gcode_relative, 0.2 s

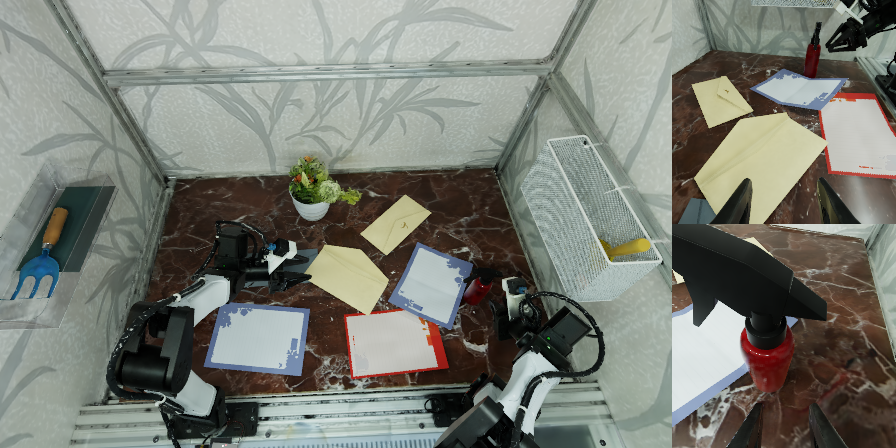R 220 -390 97, 83 9 -55, 16 -98 8, 33. L 313 87 139, 12 -95 -27, -99 -14 4, 44. Camera -110 21 968, 55 -2 -83, -4 -100 -1

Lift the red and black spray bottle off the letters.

T1 G91 G1 X-0.9 Y1.7 Z-3.9 A1.4 B-1.1 C-0.2 S31.6
T2 G91 G1 X-5.1 Y-0.3 Z1.6 A-1.4 B0.0 C-0.6 S44.8
